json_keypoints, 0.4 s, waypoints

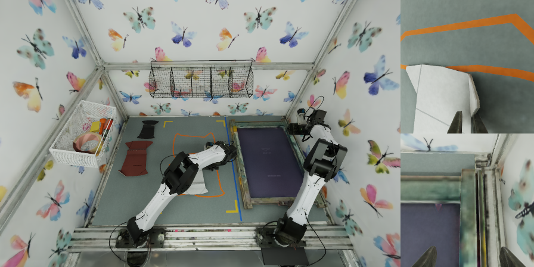R 560 -531 88, 67 1 -74, 1 -100 -1, 67. L 343 29 30, 29 47 -83, 14 -88 -45, 13. Camera -112 48 870, 63 0 -78, -1 -100 0
{"right": {"points": [479.8, -532.9, 176.6, 559.6, -488.1, 87.7, 560.7, -574.6, 87.3]}, "left": {"points": [307.8, -27.2, 129.7, 345.0, 14.8, 22.3, 340.5, 44.2, 37.4]}}

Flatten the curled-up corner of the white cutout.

{"right": {"points": [479.8, -532.6, 176.6, 559.5, -488.1, 87.5, 560.6, -574.6, 87.2]}, "left": {"points": [337.2, 23.4, 175.9, 375.5, 10.1, 62.1, 371.0, 36.8, 60.7]}}
